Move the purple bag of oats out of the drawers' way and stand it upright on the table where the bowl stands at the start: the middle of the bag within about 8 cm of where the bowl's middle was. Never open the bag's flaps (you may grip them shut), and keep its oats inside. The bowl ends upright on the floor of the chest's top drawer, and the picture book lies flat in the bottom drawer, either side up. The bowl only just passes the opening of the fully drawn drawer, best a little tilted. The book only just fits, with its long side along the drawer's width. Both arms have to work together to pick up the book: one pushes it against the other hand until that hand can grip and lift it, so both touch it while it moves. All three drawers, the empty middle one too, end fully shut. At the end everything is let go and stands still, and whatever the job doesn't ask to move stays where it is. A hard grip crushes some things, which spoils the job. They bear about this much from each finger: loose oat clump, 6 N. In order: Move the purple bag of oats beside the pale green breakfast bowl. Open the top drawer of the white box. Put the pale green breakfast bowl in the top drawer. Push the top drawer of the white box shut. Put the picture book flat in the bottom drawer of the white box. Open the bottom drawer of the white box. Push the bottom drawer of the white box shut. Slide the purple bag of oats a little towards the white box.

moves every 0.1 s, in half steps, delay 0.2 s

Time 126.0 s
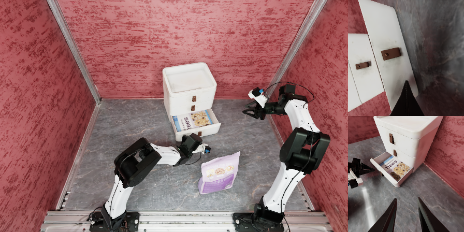C550 R592668402431557545554499584042 L524708381521559578487580442000

L473504581
L480506559
L479506561
L481506562
L485508553
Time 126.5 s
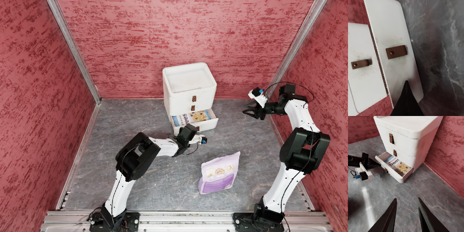C550 R592668402431557545554499584042 L520707395520558579490581442000

L480508559
L480508555
L483508554
L482510547
L485510537
